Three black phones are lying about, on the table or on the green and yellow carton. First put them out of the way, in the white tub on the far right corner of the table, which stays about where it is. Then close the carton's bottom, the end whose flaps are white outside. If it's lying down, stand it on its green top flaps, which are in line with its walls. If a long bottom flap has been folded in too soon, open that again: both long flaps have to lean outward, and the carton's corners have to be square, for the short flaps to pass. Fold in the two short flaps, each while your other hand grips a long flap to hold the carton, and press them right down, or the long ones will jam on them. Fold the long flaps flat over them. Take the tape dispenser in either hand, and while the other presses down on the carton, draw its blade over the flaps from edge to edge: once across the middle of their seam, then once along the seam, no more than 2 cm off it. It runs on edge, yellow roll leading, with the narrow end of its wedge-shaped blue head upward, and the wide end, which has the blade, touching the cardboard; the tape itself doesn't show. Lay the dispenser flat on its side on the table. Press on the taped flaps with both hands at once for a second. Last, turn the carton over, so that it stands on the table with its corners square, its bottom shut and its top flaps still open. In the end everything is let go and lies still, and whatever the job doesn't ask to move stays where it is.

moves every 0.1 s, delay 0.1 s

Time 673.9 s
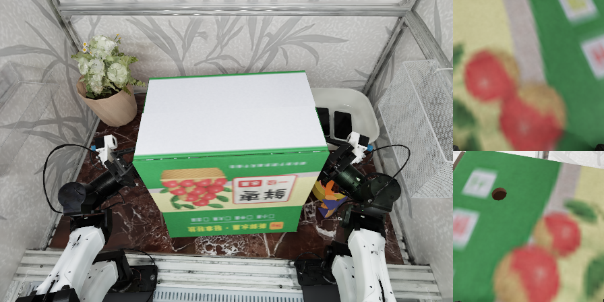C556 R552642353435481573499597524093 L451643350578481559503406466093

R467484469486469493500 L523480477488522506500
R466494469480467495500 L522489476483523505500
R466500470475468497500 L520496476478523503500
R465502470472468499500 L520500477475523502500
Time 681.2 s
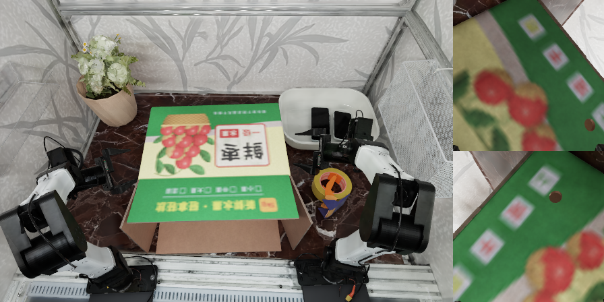C556 R553681376421542545495569428093 L424687365573536558476434571093

R498481486547493504500 L506488495543506513500
R496480482544493503500 L508487494540506514500
R494480478542492501500 L509487493538507514500
R491484476536492500500 L512490492533507513500
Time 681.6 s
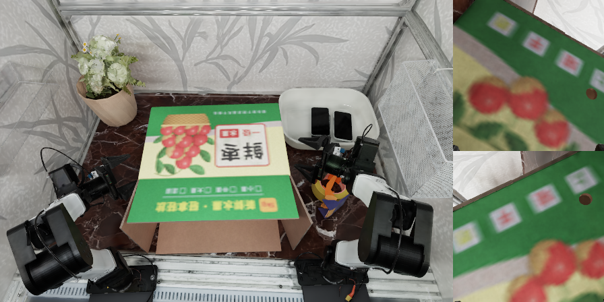C556 R553680371420521557496592461093 L425687362571520567485411543093

R489489474532491500500 L514491493529506513500
R488497474523491500500 L516495494522506511500
R488505475516492501500 L518499493516505508500
R491508480508493501500 L517500493510506505500
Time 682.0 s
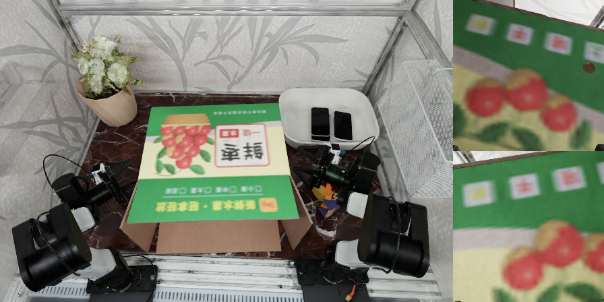C556 R551680364418507557499599487093 L428686360571511569495402520093

R492510484502494502500 L515503493505505501500
R494505488501495501500 L510503494502504500500
R494504489499496502500 L509503495501503499500
R494505489498496502500 L508502495
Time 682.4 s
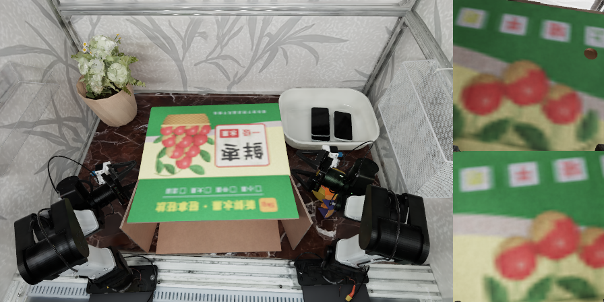C556 R550681362417504556499600492093 L430686360573509568499401514093

R495506489498496502500 L508503495
R495506490497496502500 L508504495499503499500
R495507490497496502500 L507504495499503499500
R496505491497497501500 L506503495
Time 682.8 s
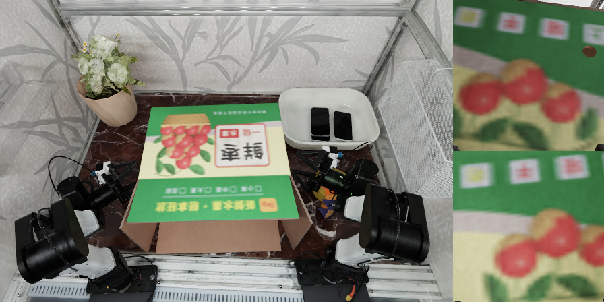C556 R550681361416503555499600492093 L431686359573508568499401513093

R498503495 L504503496
R499501497 L504501497
R499500498 L502500498
hold
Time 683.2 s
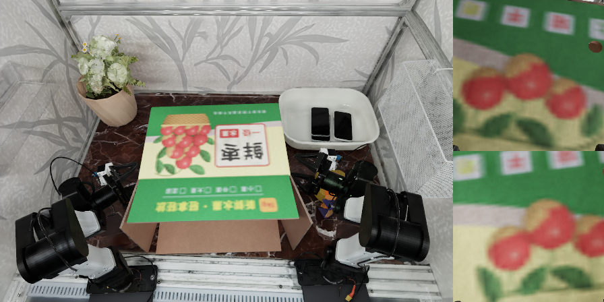C556 R549682360415503553498599490093 L432687358574508567498401514093

hold
hold
hold
hold
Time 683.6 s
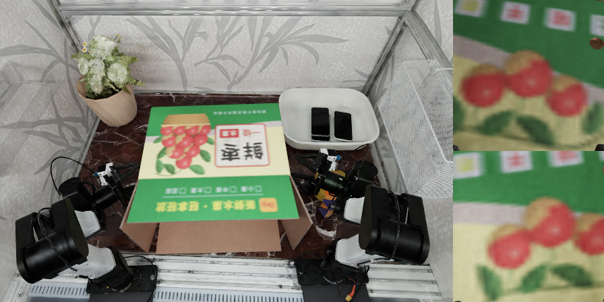C556 R549682360415504553498599490093 L432687358575508566498401514093

hold
hold
R494501501502498500500 L505499502500502500500
R489502502504495499500 L511499503500504500500
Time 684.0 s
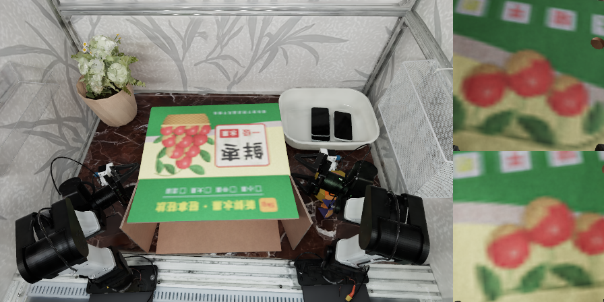C556 R549682360415504553498599490093 L432687358575508566498401514093

R479508502503490500500 L520499504501509500500
R473512502502488500500 L525498505501512500500
R475509499502487501500 L524496501501514499500
R480502496503487501500 L521492497502514498500
